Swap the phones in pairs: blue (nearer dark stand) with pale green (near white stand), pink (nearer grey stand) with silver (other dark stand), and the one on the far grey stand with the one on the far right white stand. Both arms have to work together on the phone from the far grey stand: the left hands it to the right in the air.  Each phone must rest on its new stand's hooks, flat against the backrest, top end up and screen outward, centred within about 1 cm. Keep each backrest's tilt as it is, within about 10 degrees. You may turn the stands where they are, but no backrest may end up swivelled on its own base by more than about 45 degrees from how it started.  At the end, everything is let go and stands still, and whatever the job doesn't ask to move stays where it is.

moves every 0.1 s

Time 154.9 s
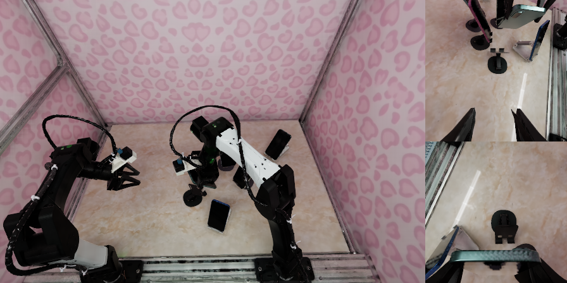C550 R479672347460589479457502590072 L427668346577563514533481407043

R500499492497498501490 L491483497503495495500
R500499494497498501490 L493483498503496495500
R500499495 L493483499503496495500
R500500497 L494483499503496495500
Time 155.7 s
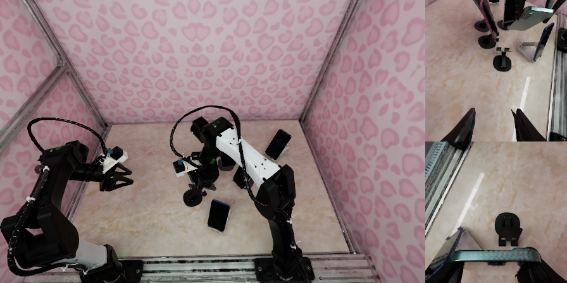C550 R480671345459588475455504589072 L422667346577561520538482409043

L501484499502498496500
L502485499502498496500
L502486499502498496500
L502486499502498496500
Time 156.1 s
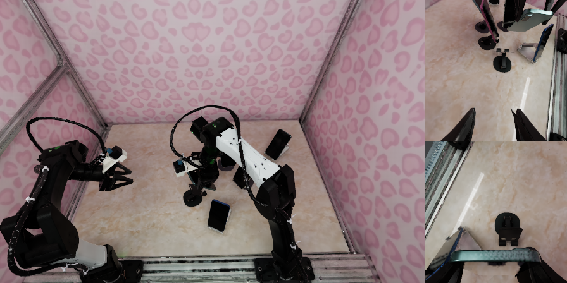C550 R480671345459588475455504589072 L422666346577560520538482409043

L501488499502498496500
L501491499501499497500
L501495499
hold
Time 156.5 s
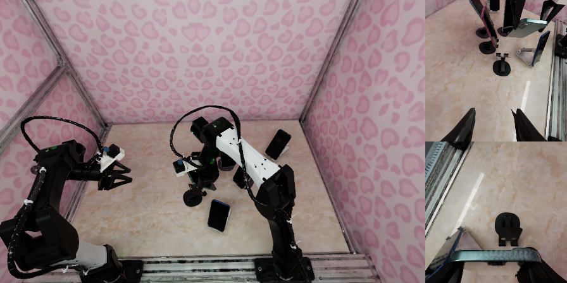C550 R480671345459588475455504589072 L422663346579558522539482410043

hold
hold
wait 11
R494502502
R489505503501499502490
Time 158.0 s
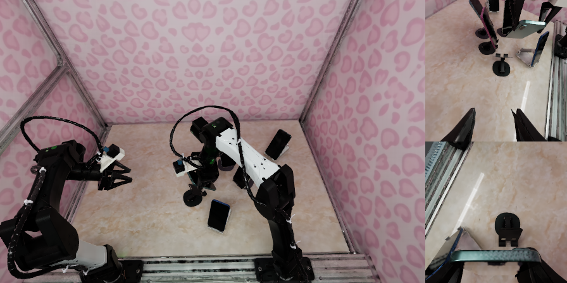C550 R479672345459588475455504589072 L422662346579557522538482410043

R478510506502498503490
R469513508503498505490
R464517509502499506490
R462518510502501506490
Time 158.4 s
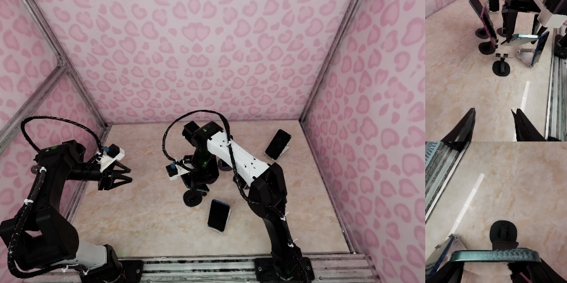C550 R471678345459588474451504587072 L422663346579557522538482410043

R472519508501502504490
R482520506501503503490
R492517505501504502490
R499517503501504500490
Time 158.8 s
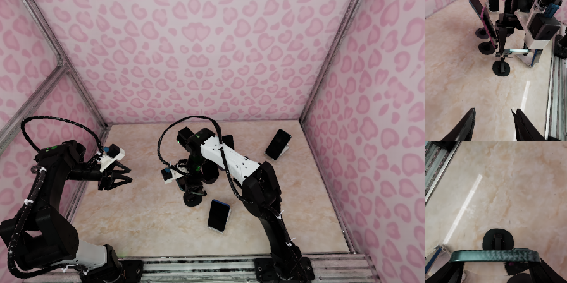C550 R467686346459587474452504588072 L422663346579557522538482410043

R502513504502503500490
R503509506503503500490
R503503506504503501490
R504502507504503500490
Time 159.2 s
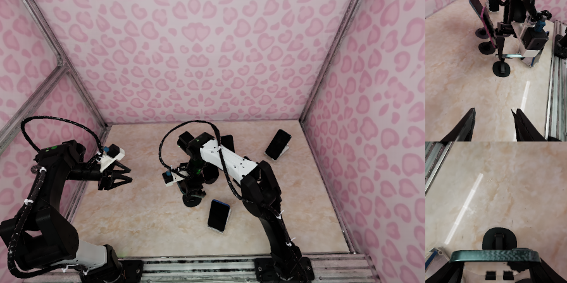C550 R467691346460588473453505588072 L422663346579557522538482410043

R506501508504503500490
R506500508504503500490
R506499507504503500490
R505500504503502500490
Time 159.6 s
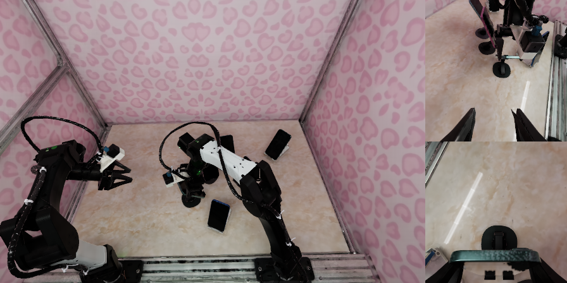C550 R467692346460588474453505588072 L422663346579557522538482410043

R505501502502502500490
R505503501501502500490
R505503502
R505503502
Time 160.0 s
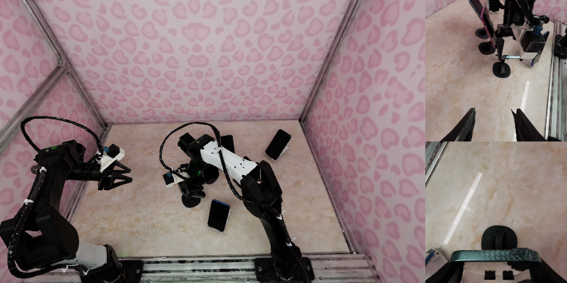C550 R467692346460588474453504588072 L422663346579557522538482410043

R505503502
R505503502
R505503502
R505503502
R504503502
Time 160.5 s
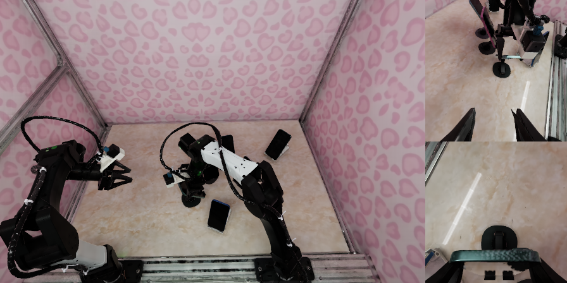C550 R467692346459588475454504589072 L422663346579557522538482410043

R504503502
R504503502
R503503502
R503503501
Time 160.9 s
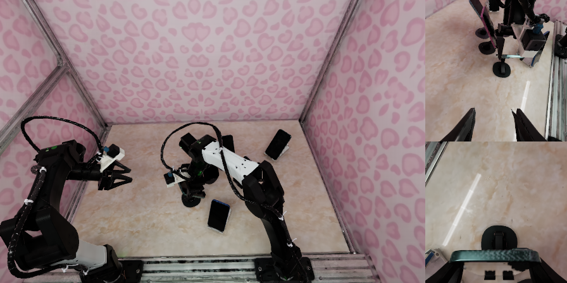C550 R468692346458587475455504589072 L422663346579557522538482410043

R503503501
R503503501
R503503501500500498520
R503503501500500498520
R502502501500500499514
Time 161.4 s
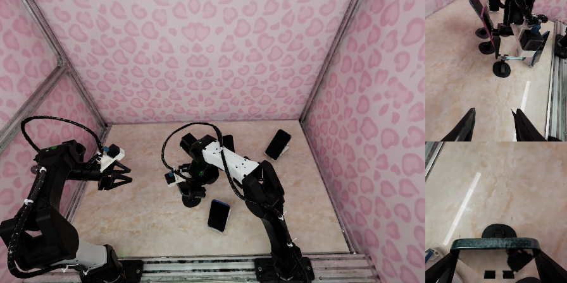C550 R469693347459588476455504589090 L422663346579558522539482410043

hold
R497499499
R497499499
R500493500500500500500
R504488501
R506482503499502500500
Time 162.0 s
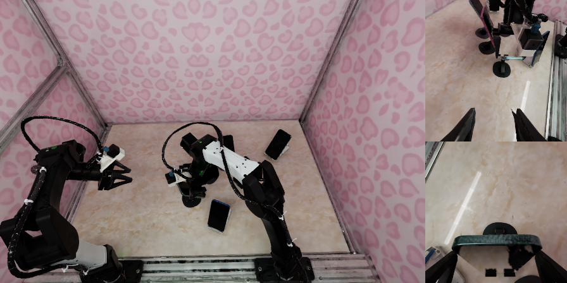C550 R469693347460588475456505590090 L422663346579558522539482410043

R508478505
R509477506
R510478504499501500500
R513476502500502503500
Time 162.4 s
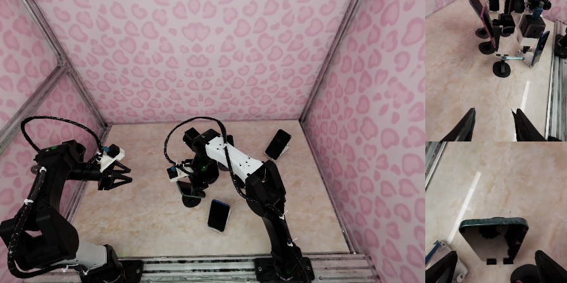C550 R472688349460588476458506591090 L422663346579558522539482410043

R517474502501502506500
R527471503503504510500
R533463503506506514500
R525463502507505515500
